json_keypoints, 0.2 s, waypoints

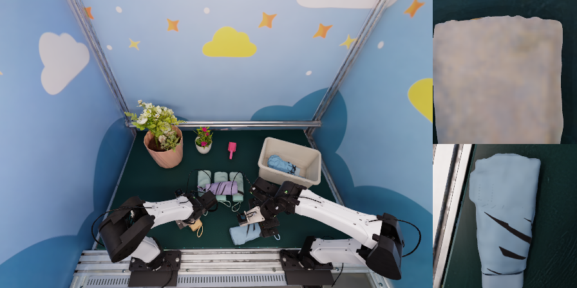R 115 -104 134, -5 24 -97, 97 26 1, 92. L 188 189 24, 32 24 -92, 60 -80 0, 88. Camera -131 66 898, 65 -1 -76, -1 -100 1
{"right": {"points": [121.2, -132.7, 250.2, 60.4, -118.9, 133.2, 169.0, -89.9, 134.2]}, "left": {"points": [149.2, 159.5, 133.8, 219.9, 145.7, 23.8, 155.3, 231.9, 24.2]}}

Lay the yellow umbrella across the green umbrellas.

{"right": {"points": [121.1, -132.7, 250.2, 60.1, -118.9, 133.2, 169.3, -89.9, 134.3]}, "left": {"points": [149.0, 159.5, 133.8, 207.3, 162.5, 23.9, 167.8, 215.0, 24.0]}}
